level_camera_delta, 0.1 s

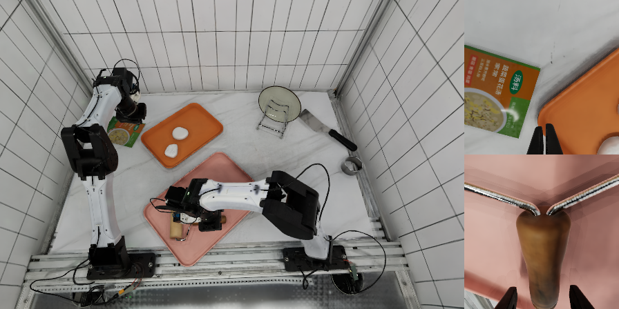R -51 812 233, 13 99 6, -6 -5 100, 50. L -364 765 613, 0 98 21, 100 -1 3, 2. Camera 847, 1 86 52, 100 -1 0

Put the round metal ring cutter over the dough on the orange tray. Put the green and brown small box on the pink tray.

R502457502502503503501 L489500490490497500499
